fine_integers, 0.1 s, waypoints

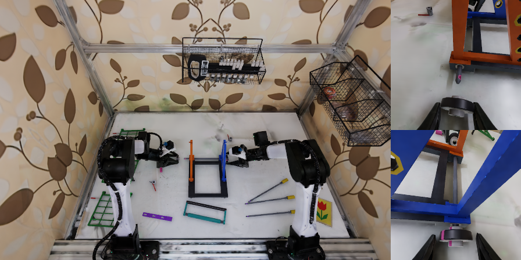R 403 -101 23, 13 87 -48, 97 -1 25, 48. L 400 165 27, 10 -87 -48, -99 -12 1, 38. Camera -130 63 898, 63 0 -77, 0 -100 0
40271,-10109,2329,-15194,-17424,-11627,4787,39967,16452,2654,16779,-14846,9864,3768

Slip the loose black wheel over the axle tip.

40221,-10106,2286,-15205,-17441,-11644,4069,40046,16506,2665,16797,-14899,9973,0
